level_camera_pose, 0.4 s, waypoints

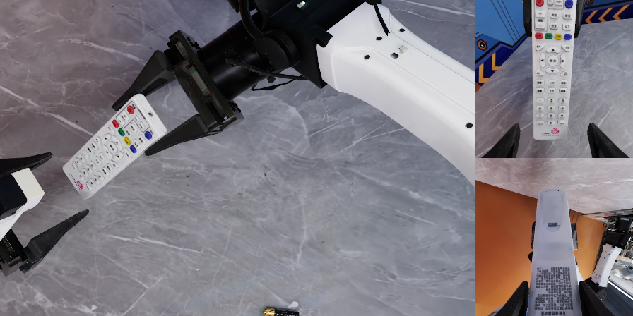R -98 566 227, -83 31 -46, 54 25 -81, 48. L -197 626 175, 73 34 59, 55 21 -81, 71. Camera 768, 0 95 32, 100 0 0
R475642307417531454554525419048 L451657294573534559555521419071

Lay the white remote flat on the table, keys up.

R476642306418531453555522419004 L460658299574527562557525422072
